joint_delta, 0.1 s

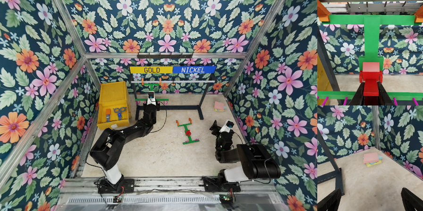R joints 0 84 7 69 22 12, 335 -370 126, 92 -38 -13, -40 -91 -14, 89. L joints -35 98 58 40 -35 0, 464 103 260, 100 1 -2, 1 -100 -2, 16. Camera -117 68 886, 63 -1 -77, -1 -100 0

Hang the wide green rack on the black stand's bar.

L504513490525508500485
